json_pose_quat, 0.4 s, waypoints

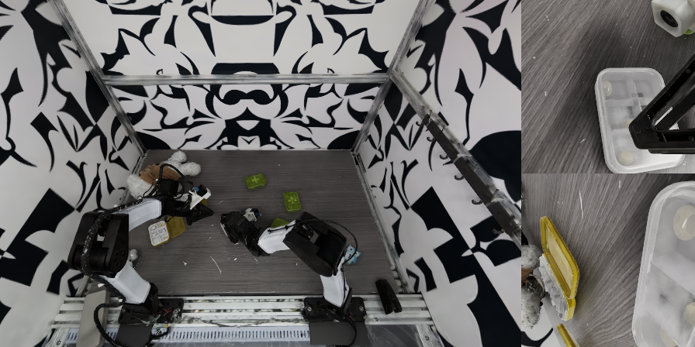R 305 82 55, 61 56 -55, -45 -33 -83, 51. L 328 144 86, 18 -80 -57, -89 -37 25, 3. Camera -117 -53 893, 62 -1 -78, -1 -100 0
{"right": {"position": [0.305, 0.082, 0.055], "rotation": [0.438, -0.795, 0.380, -0.177], "gripper": 0.051}, "left": {"position": [0.328, 0.144, 0.086], "rotation": [0.342, 0.768, -0.443, 0.312], "gripper": 0.003}}

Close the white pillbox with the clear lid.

{"right": {"position": [0.305, 0.083, 0.075], "rotation": [0.451, -0.793, 0.371, -0.174], "gripper": 0.052}, "left": {"position": [0.330, 0.142, 0.099], "rotation": [0.341, 0.760, -0.450, 0.323], "gripper": 0.004}}
